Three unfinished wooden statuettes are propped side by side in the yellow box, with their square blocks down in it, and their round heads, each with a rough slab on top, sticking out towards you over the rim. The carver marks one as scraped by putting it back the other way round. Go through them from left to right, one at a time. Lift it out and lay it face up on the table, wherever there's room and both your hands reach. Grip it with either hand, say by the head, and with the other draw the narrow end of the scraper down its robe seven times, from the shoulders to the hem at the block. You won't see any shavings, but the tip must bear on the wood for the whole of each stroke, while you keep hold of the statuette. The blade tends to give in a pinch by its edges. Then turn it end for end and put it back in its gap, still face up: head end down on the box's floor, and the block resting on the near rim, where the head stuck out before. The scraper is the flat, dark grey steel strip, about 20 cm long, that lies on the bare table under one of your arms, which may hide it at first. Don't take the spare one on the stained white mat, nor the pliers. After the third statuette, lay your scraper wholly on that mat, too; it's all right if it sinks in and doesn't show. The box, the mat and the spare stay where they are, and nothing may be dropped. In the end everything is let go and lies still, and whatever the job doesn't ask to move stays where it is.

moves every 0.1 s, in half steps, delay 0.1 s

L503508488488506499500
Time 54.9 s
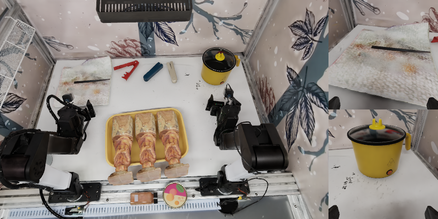C560 R568694382513522597599498487091 L402697373474529592596500527091

L508516475475510500500
L511512462463516499500
L509508453455520499500
L509512447447522499500
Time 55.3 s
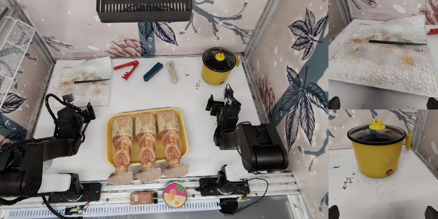C560 R568694382513522597599498487091 L403697369478537590597502523091

L513520439440526500500
L517528430435528499495
L518532424433530498495
L519524422435530499500
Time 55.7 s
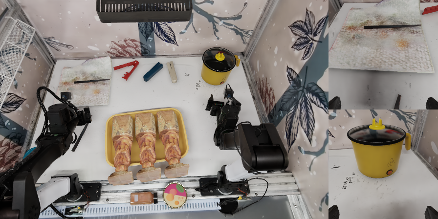C560 R568694382513522597599498487091 L404695363487556582599506511088

L519516420437530497500
L518508418439530498500
L518502418441528498500
L514504433455522497500
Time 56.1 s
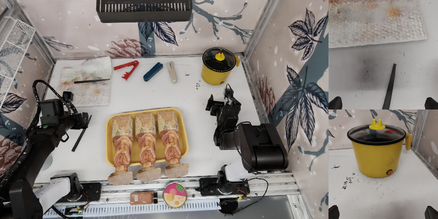C560 R568694382513522597599498487091 L406695355497576565600506497087

L513504437457520498495
L510504443460518496495
L507494452466516498500
L505484454466516498500
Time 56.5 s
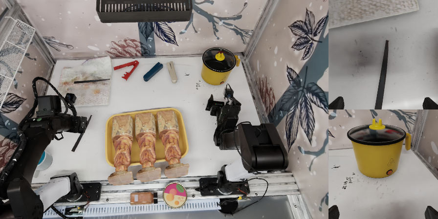C560 R568694382513522597599498487091 L407695348503587549599505487083

L506484450464518497500
L503480462467516498500
L503482470474514498500
L504488476482508498500
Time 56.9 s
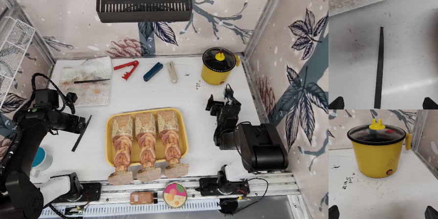C560 R568694382513522597599498487091 L407692344505593536598502479083

L503492480488504497500
L502494484493502496500
L500492490
L500492492
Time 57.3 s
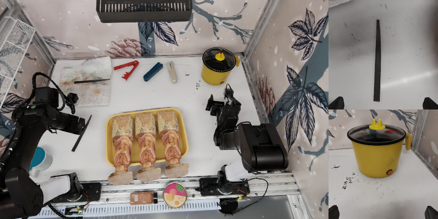C560 R568694382513522597599498487091 L408692342506595531597501476083

L501490494
L501492496
L501494496
L500498498
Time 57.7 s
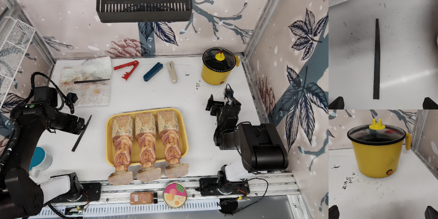C560 R568694382513522597599498487091 L408691342507595530597500476083

hold
hold
hold
hold
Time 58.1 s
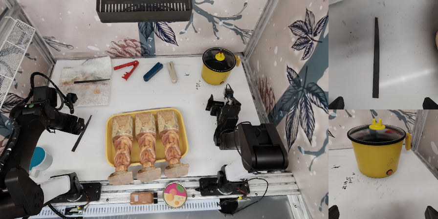C560 R568694382513522597599498487091 L408691341508595529597499476083

L497522514491500504489
L493544527482502508489
L490566541472502512481
L488572549471502516487
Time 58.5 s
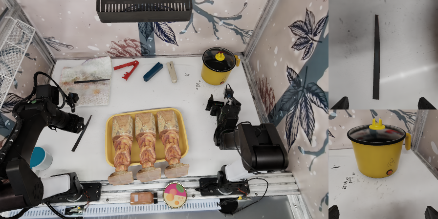C560 R568694382513522597599498487091 L407695343508597522597498476069

L490554543480500516493
L490556543484498515490
L491558539487498513490
L494554534487498509494
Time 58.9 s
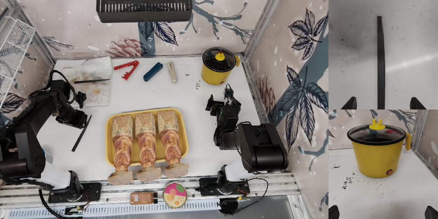C560 R568694382513522597599498487091 L406706350504600508596499474053

L496554524492498508495
L498544516498498508495
L499542512501498506500
L501536506
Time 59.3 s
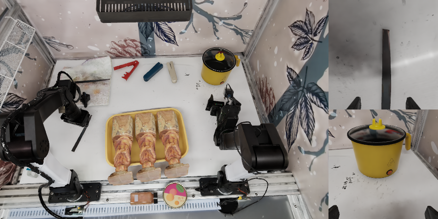C560 R568694382513522597599498487091 L406714354502600503596499473046

L501538496
L501538488495498505500
L502538484493498504500
L502536482493498504500
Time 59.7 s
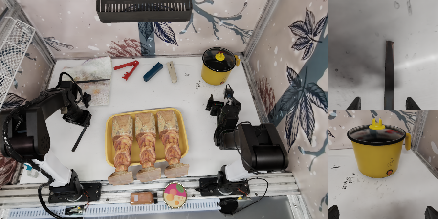C560 R568694382513522597599498487091 L406717356501600505596500473046

L502528484493498502500
L503526480493498502500
L503528480493498502500
L504530476491500504500
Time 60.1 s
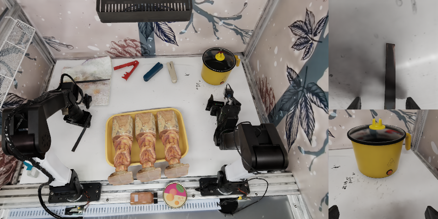C560 R568694382513522597599498487091 L406720355501600504596500473046

L504526476491498504500
L503520480491498502500
L503516480493498502500
L503516480493498502500
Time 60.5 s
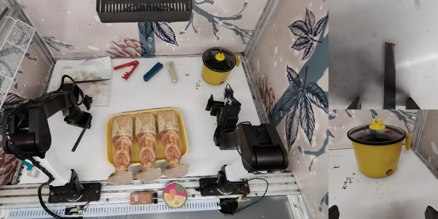C560 R568694382513522597599498487091 L406721355501600503596500473046

L503516480493498502500
L503516480493498502500
L502516482493500502500
L502516482493500502500
L502516482493500502500
L504516483493500502500
L504516483493500502500
L505516481494500501500
L505516481494500501500
L504516483494500501460
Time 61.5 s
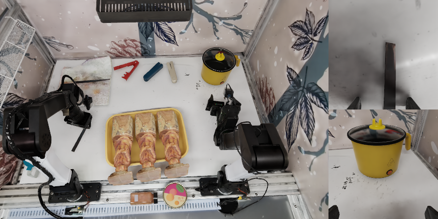C560 R568694382513522597599498487091 L406721355501600503597500474046

L504516483493500502460
L503516480493500502476
L503516480491500502489
L501516480492500500489
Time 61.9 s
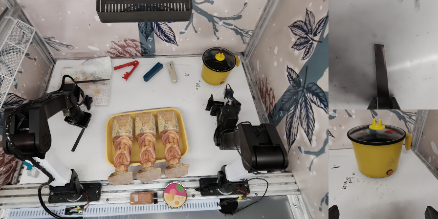C560 R568694382513522597599498487091 L406721355500600504597501474012

L501516480492500500489
L503498478490500500490
L502480474488498499490
L508454469482490498490
L511428464479480495490
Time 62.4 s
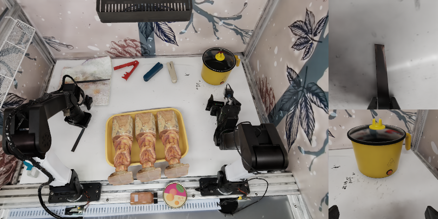C560 R568694382513522597599498487091 L406721354500600502597501475012

L515408481483468494490
L518398500489458493490
R484494498492496508500 L524398510492450492490
R469488499484494517500 L526400510492446492490
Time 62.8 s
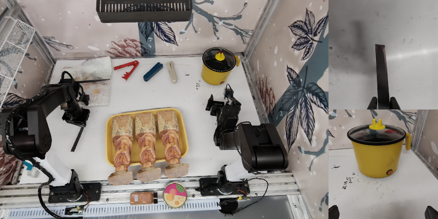C560 R568694382513522597599498487091 L407712353502600493599497489012

R447466499477490527500 L527406509490444491490
R432454502473486535500 L527412507486444490490
R427464497466484539500 L528426505486446490490
R428482491460484540500 L528438505486448490490
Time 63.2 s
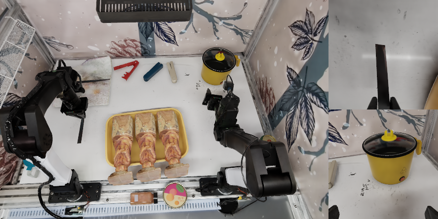C560 R561683383505525597599509493091 L410700357507599492599494514012

R439502487459488533500 L525448500488458491490
R436500484463488532500 L524456502490460491490
R430488483469490534500 L524460504492460492490
R433478486476490531500 L523464506494462492490
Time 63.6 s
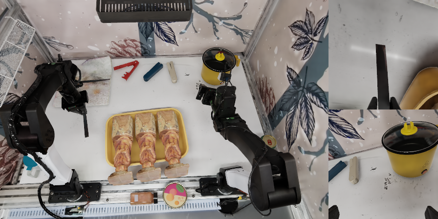C560 R551678383493538592597525497091 L413695359512599489593493535012

R428472485482490533494 L523464508494462492490
R422476481484492531494 L523466508494462492490
R418480480486492532500 L523468508494462492490
R416480480486492532495 L525470508494462492490
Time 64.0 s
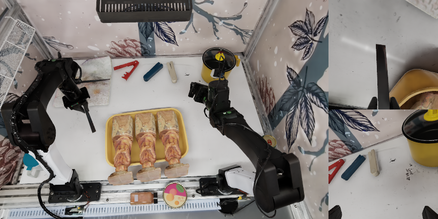C560 R538674381481544588592539501086 L416693360516598489586492551012

R418482482488492532495 L525470508494462492490
R414486481487492530500 L525468508494462492490
R441492488489494522500 L517470504496472493490
R441492490489494522495 L517470504496472493490
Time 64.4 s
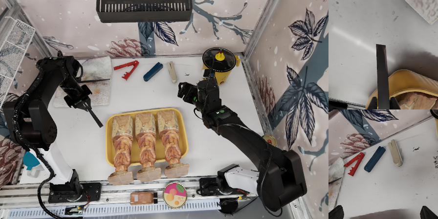C560 R525672378469545584585552504081 L419691362520597489576492565012

R433490488488494524495 L519470505496470493490
R414486483487490528500 L523470508496466493490
R435488486491494520500 L519472507498474493490
R439486489490494522495 L519472507496474493490
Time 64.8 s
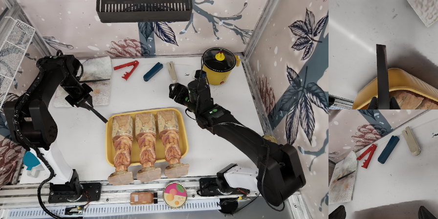C560 R514671375460546579579561505077 L421690363523597489566492575012

R431486487490494524495 L518470509496472493490
R411482485489490528500 L522468511496466493490
R432482490492492523500 L517470506496474493490
R434478492494492525494 L519470505496472493490
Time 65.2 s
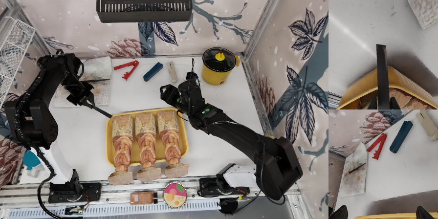C560 R503672372452547574573568504072 L423689364527596490555493583012

R426474490493492527494 L519470507496470493490
R407472486492488531500 L523470508494466492490
R428472491494492525500 L518470509498474493490
R430472491493492527495 L518470509498474493490
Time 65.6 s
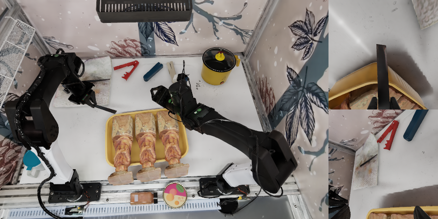C560 R492671369444545569565576504067 L425688365530595491543495590012

R424472490493492529495 L518470511496470493490
R405472483492488531500 L521468513496466491490
R402476480491486531495 L523468516496464491490
R411474485491488531495 L523470514496466491490
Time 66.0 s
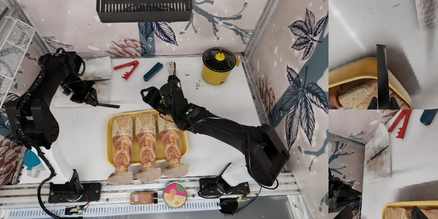C560 R481671366436542564557582502061 L427687366532594492531497595012

R425472488493490527500 L523470516498468491490
R434472490494492525500 L519470515500472492490
R454474495498494518500 L515470514503480495490
R460478496499496514500 L513470513503482495490
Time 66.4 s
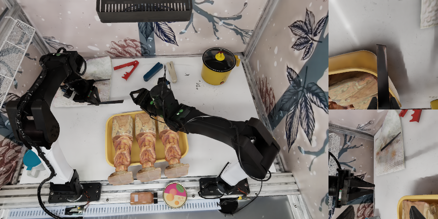C560 R471670364429539559548588500058 L429687367535593493517501599012

R466482496499496512500 L514468512503482495490
R464486495500494510500 L514468512504482493490
R466488496500494508500 L514466512504484493490
R468488496500494508500 L514466510505486495490
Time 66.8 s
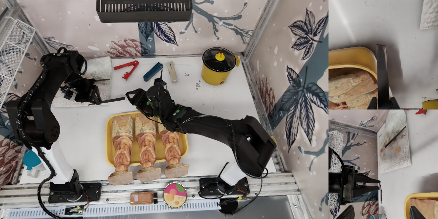C560 R467670363427537557545589499058 L430687368537593495509502600012

R468486496502496509500 L512466509505486495490
R474486498502496507500 L512466509505490495490
R480484499502496507500 L512464509506488493490
R485484503503498505500 L515462508506488493490
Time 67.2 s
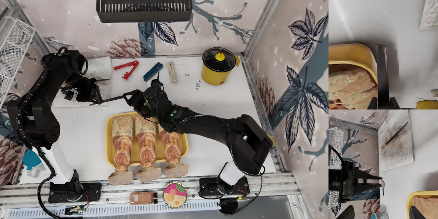C560 R465671362425537555544590499058 L431686368537593495503504600012

R487482503503498505500 L513462507508490494490
R487484503 L511464507507494496490
R487484503 L507464506509496496490
R489488502 L507464504509496496490
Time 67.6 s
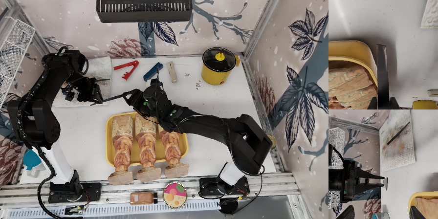C560 R464670362425536555543590500058 L432686369538592496499505600012

R492494498 L507464504509498496490
R496498499 L505464503509498496490
L505464503509500496490
L504470501507500498490
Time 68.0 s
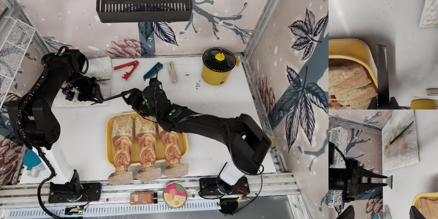C560 R463669362424535555542591500058 L433685369539592498498503600012

L503482497
L501496494
L499504494
L499504498
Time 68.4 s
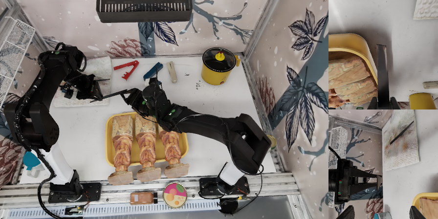C560 R463669362424535555542591501058 L433681369540592501498500600012

L500504500
L500504502
L500504502
L500504502
L500504502
L500504502
L500504502
L500506502
L500506500
R480506516500500500493 L500506500
R462510530500500498493 L500506500
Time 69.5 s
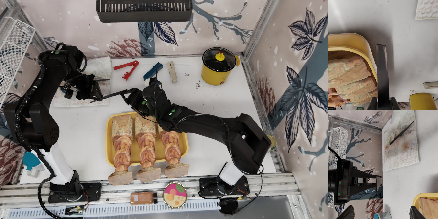C560 R462668362424535555542591501056 L433681369540592500498501600012

R462512528 L500506500
R467514525499500498490 L500504500
R474510521500500498490
R472506522500498498495
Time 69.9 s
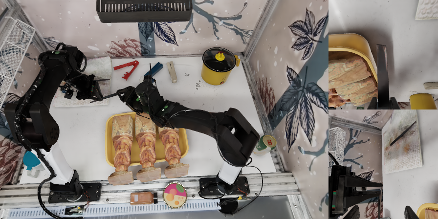C560 R456670367424535555542591500044 L433681369540592500498501600012

R478510515
R483514512499500496482
R487516509499500496482
R490516508499500496490
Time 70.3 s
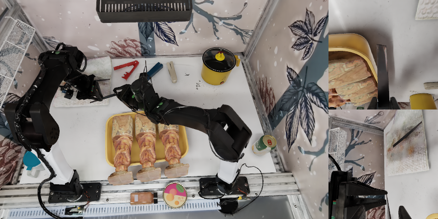C560 R452670370424534555541591501029 L433681369540592500498501600012

R490518508
R490516508
R487514509
R492514506
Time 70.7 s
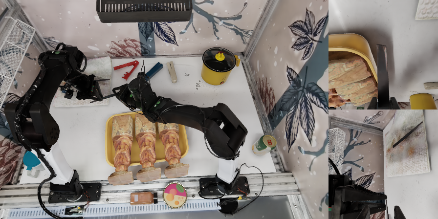C560 R450672372424535555542591500024 L433681369540592500498501600012

R496512501
R500510498
R500508498
R500508498
R500508498
R500508498
R500508498
R500508498
R500508498
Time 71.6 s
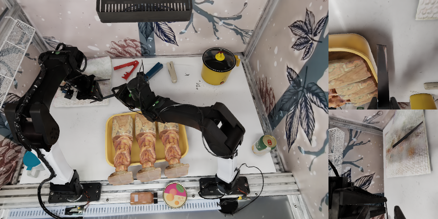C560 R449672372424535555542591500024 L433682369540592500498501600012

R500506498
R500504498
hold
hold
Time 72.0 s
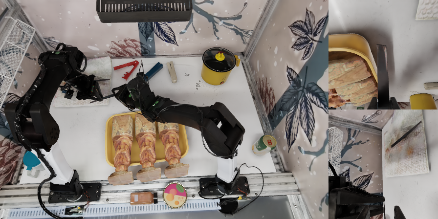C560 R449673372424536554543590500024 L433682369540592500498501600012

hold
R500502500500500500492
R502504500500500500492
R502504500500500500495
hold
R502504500500500500484
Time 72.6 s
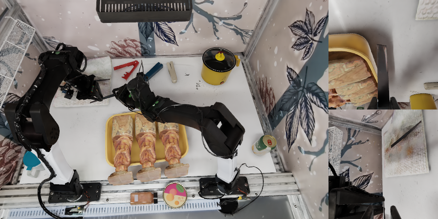C560 R449673372424536554543590500016 L433682369540592500498501600012

R502504500500500500484
R502500500502500500495
R500496500
hold
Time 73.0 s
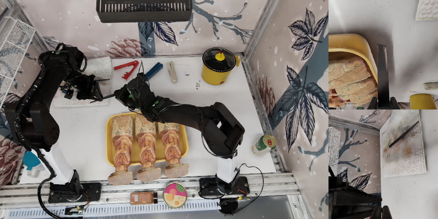C560 R449674372425537554544590500001 L433682369540592500498501600012

hold
L500500500500500500519
L500500500500500500519
L500500500500500500516
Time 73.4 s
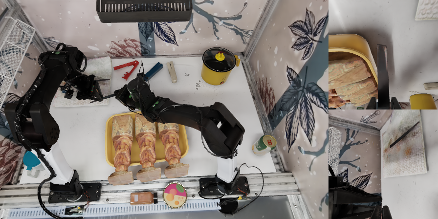C560 R449674372424536555544590501001 L433682369540592500498501600021

hold
hold
hold
L493482496504502499509
L485464492508504500509
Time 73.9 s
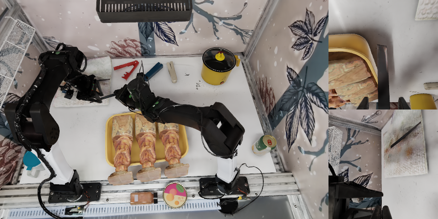C560 R449674372424536555543590501001 L433682369540592500498501600031

L485452484514516501514
L488442474519524505509
R522492503 L496446464521534507510
R542484506498498500500 L506458456520542511505
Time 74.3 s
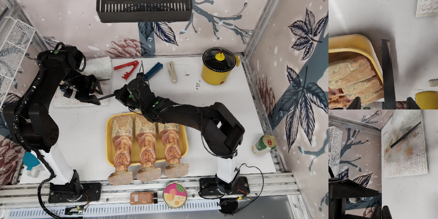C560 R449674372424536554544590501001 L433679367539592500506498600047

R568472506496498499500 L516476452516544512507
R587452513498498500500 L523490448511546513505
R576448508 L517496455510536511500
R575458506501496496500 L512494460510534511505
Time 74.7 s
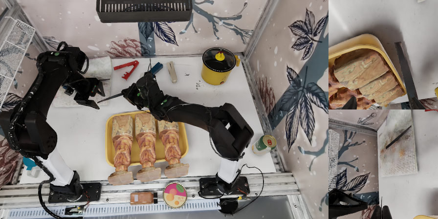C560 R459672374425538554544590499001 L436677361535594498527492596055

R576478502500496492500 L511492464510532511500
R582488501498498489500 L512490466512532511500
R589488505499500487500 L513492462510532511500
R591484508499502487500 L514492460510534511500
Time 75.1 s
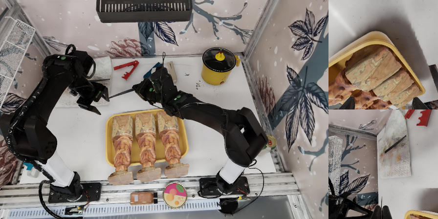C560 R471668376426539554546589499001 L440677355530595495543492590059

R589484505499502487500 L513492462512532509500
R590490503497502487500 L513494462510532509508
R592494502497502487500 L513494462512534509508
R588496501497500487500 L514492468512532509505
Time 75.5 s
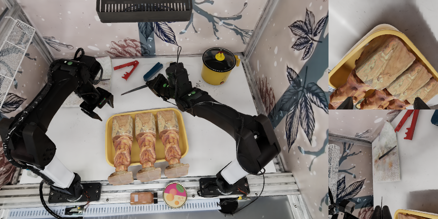C560 R485666379429543557550587497001 L443678349525596492557492581065

R589496499497500487500 L514494468512532511505
R589492499497500487500 L513494470512532509505
R585494498497500487500 L511496470512532509500
R585492498497500487500 L511496470512532509505
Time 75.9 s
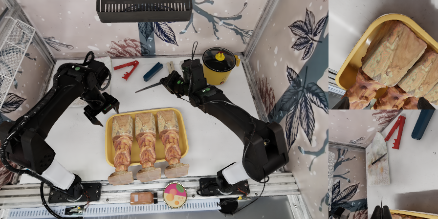C560 R499665381434546559554584495001 L447679343519598490571493570071

R585492498497500487500 L513494470514532510505
R583488497499500487500 L515494473514532510500
R582480499501500488500 L515494473514532510500
R582472501503500488500 L514496475512532509500
